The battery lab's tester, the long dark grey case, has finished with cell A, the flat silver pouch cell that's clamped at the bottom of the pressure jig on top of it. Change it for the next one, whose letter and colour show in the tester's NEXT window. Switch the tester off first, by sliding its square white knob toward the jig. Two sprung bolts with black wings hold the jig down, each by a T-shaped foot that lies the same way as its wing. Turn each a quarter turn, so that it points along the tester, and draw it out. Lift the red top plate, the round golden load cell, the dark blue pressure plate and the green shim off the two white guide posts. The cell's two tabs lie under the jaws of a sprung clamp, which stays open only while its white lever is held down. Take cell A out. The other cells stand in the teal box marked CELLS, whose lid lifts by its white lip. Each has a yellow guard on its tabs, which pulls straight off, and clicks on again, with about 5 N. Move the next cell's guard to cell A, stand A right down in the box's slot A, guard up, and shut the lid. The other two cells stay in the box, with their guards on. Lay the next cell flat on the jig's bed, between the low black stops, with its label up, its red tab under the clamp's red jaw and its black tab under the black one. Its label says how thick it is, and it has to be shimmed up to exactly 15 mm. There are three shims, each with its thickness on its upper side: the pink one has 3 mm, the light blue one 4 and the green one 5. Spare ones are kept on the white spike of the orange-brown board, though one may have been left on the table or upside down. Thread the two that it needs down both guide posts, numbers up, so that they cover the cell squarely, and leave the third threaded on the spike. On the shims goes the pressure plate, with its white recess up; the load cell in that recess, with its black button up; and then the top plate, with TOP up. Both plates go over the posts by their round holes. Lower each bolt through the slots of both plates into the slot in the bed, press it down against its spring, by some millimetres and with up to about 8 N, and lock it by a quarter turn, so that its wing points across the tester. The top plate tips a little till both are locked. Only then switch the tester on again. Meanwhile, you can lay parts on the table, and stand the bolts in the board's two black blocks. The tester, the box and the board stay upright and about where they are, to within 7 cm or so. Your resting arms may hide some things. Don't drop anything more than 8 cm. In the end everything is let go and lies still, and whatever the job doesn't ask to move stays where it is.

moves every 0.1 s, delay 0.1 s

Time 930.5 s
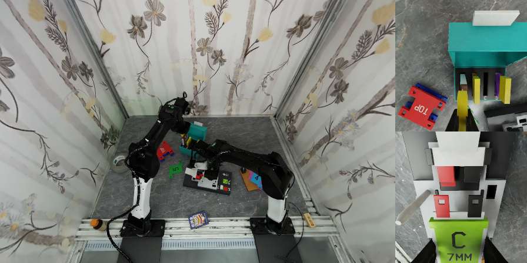C551 R518708342500600499521501598054 L478687398514595527593498462010

L499499500503499499500
L499498498
L499498498503499499500
L499495497503499498500
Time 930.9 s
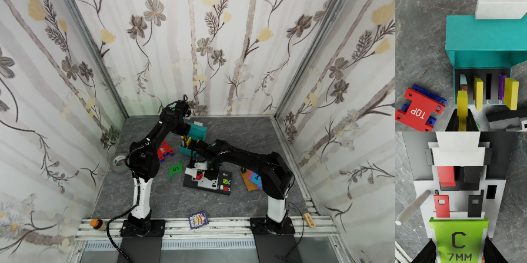C551 R518708342500600499521501598054 L479691399513595527593498462010

L499491497503499498500
L499488497503499498500
L498486497503499499500
L498486497503499499500
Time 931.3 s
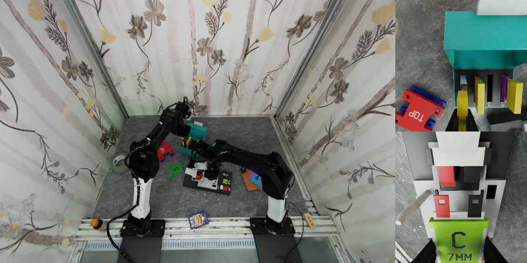C551 R518708342500600499521501598054 L479692399513595527593498462010

L498486497503499499500
L499486497503499498500
L499487497
L499491498
L499498500
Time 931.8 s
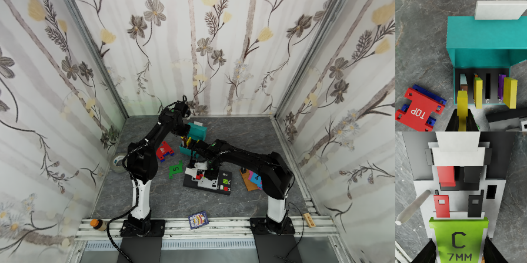C551 R518708342500600499521501598054 L478688398515594531593498463010

L499504500
L499505500
L499505501
L499503501
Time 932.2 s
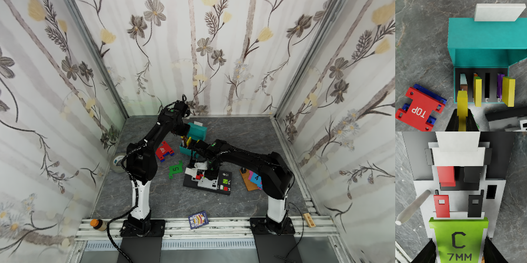C551 R518708342500600499521501598054 L478688398515594531593498463010

L499503501
L499503501
L500503501
L500502501
L500503501
L500505501
L500507501
L500510502498500501500
L500511502
L500513502
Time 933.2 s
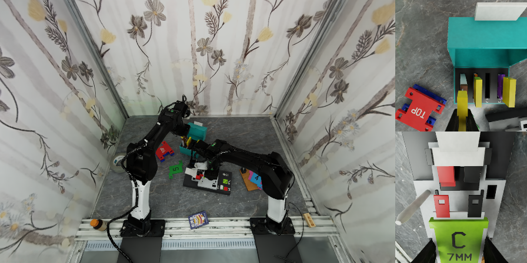C551 R518708342500600499521501598054 L478689398515594531593498463010

L500515502497500501500
L500514502
L500512502
L500509501
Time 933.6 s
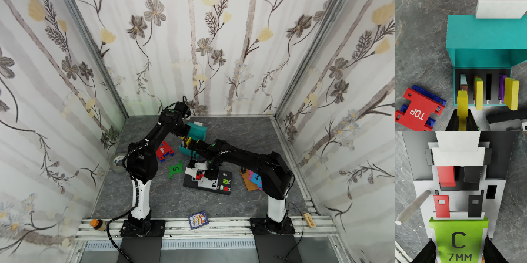C551 R518708342500600499521501598054 L478691398514594530593498463010

L500507501
L500506501
L499506501
L500505501
L500503500
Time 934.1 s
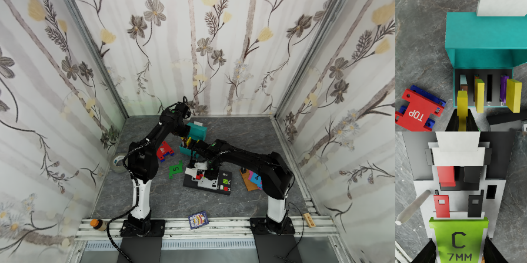C551 R518708342500600499521501598054 L478692398514595529593498463010

hold
hold
hold
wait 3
L500505500
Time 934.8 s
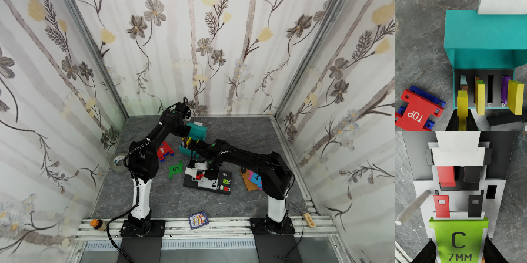C551 R518708342500600499521501598054 L478693398514595528593498463010

L500513500
L500519500
L501523500499500500500
L500518500
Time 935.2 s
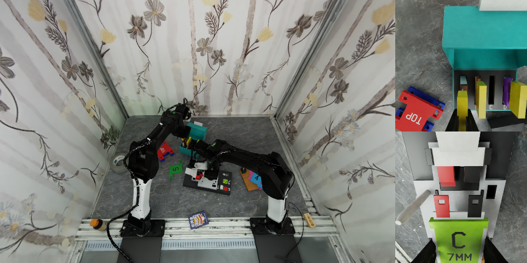C551 R518708342500600499521501598054 L478696399514595528593498463010

L500516499
L500517499
L501518499
L501515499
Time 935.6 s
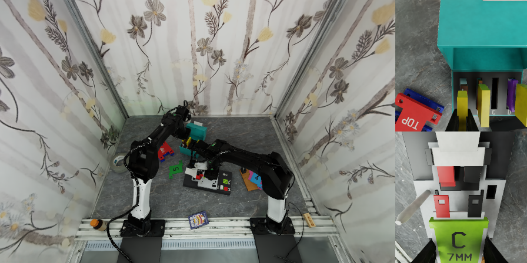C551 R518708342500600499521501598054 L478699399514595528593498463010

L500515499
L500515499
L500516499
L500513499
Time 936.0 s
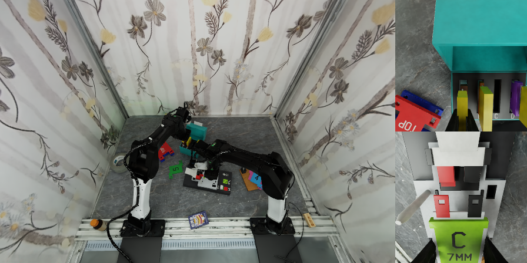C551 R518708342500600499521501598054 L478701399514595528593498463010

L500511499
L500509499
L500509499
L500509499
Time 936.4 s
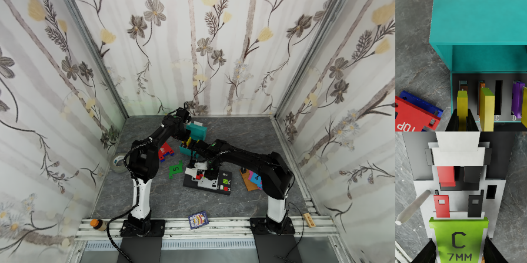C551 R518708342500600499521501598054 L478702399514595528593498463010

L500507499
L500505498
L500504498
L500503497
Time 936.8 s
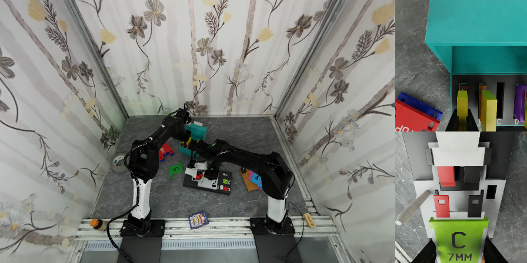C551 R518708342500600499521501598054 L479703399514595529593498463010

L499503497
L499503497
L499503497
L500503497
L499503497
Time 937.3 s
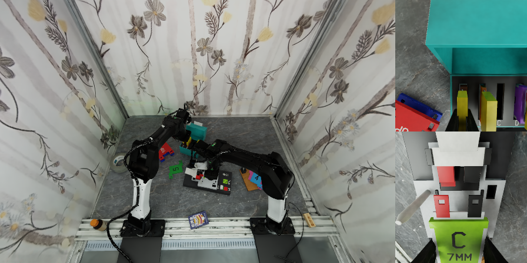C551 R518708342500600499521501598054 L479703399514595529593498463010

L499503497
L499503497
L499502497
L499502497498501500514
L499502497498501500515
L500501498499501500511
L503496504
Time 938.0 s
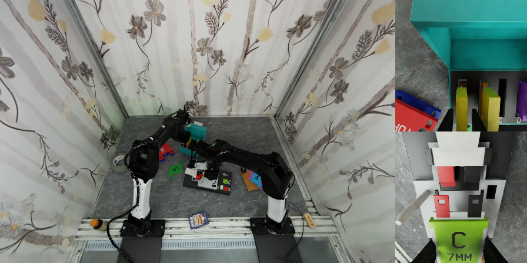C551 R518708342500600499521501598054 L478705397513596525593497463024

L503493506503500499500
L502493506503500499500
L500476503504500499500
L499459499504500498500
L508441509510500496521
L517429519516500493521
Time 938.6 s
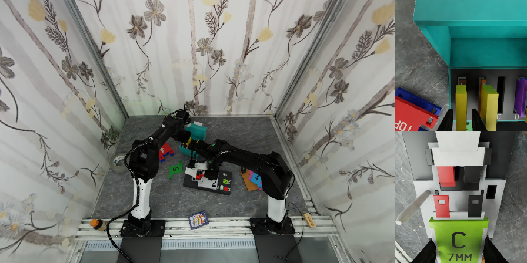C551 R518708342500600499521501598054 L478703397513596525593497463029

L524433527518500492530
L528445529517500493519
L532458528515500494510
L525479520510500496500
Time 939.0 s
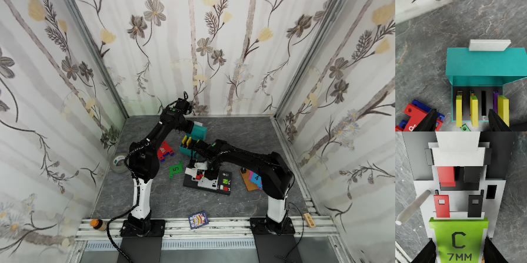C551 R518708342500600499521501598054 L484684406520589541593497462063

L524493522508500497516
L523494527509499497516
L527487534512499496508
L527483531513499495500
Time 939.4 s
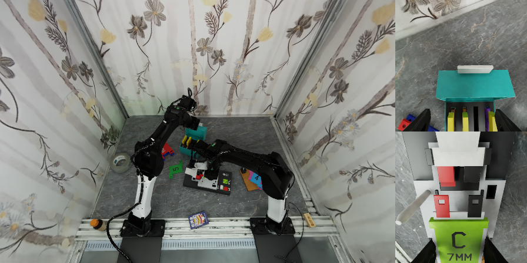C551 R518708342500600499521501598054 L492683414524585546592495461078

L523488525512499496500
L518493520511499496500
L515497518510498497500
L513499517510498497500
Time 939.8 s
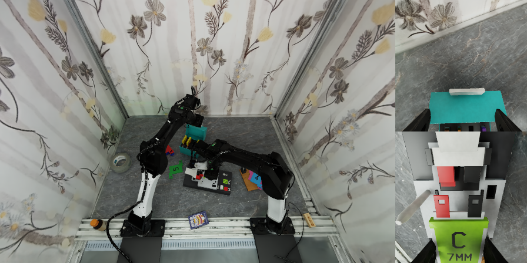C551 R518708342500600499521501598054 L496683419527581552592495461078

L512501515508499498500
L512501513508499498500
L512498513508499498500
L512499512508499498500
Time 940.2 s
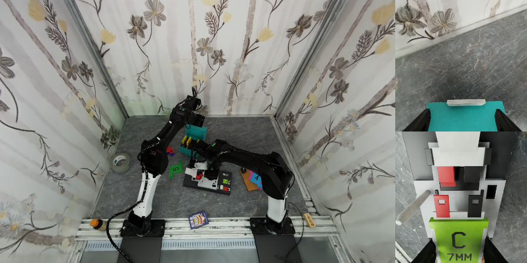C551 R518708342500600499521501598054 L498685421528579555592495461078

L511498512507499498500
L510498510506499499500
L508497508505499499500
L507495507505499499500
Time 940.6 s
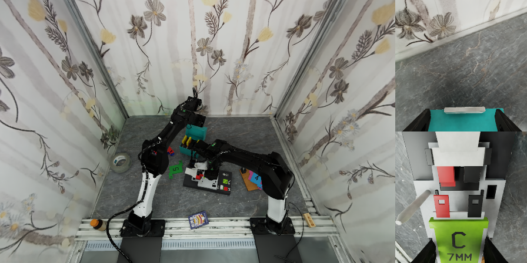C551 R518708342500600499521501598054 L499686422528578556592495461078

L507493506505499499500
L507493506505499499500
L506493506505499499500
L506494505504499499500
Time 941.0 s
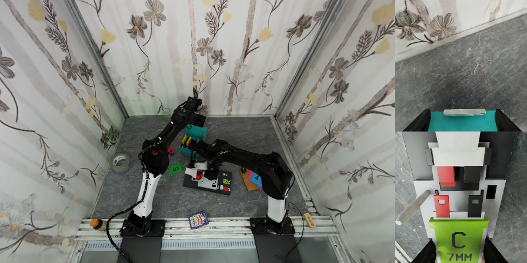C551 R518708342500600499521501598054 L500686423528577558592496461078

L503496504503499500500
L501498502
hold
hold
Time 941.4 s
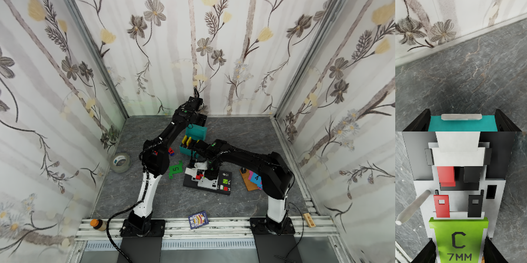C551 R518708342500600499521501598054 L501685424528575560592497462078

hold
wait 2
L501508500502501500500
L502513501503501500500
L501516501504500501500
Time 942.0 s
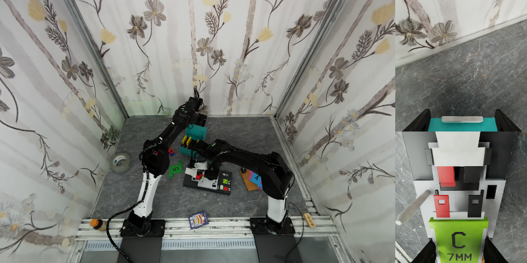C551 R518708342500600499521501598054 L501690424527576559592497462078

L502498502506500499500
L503487504508500498500
L501486501506501498500
L499487498505501499500
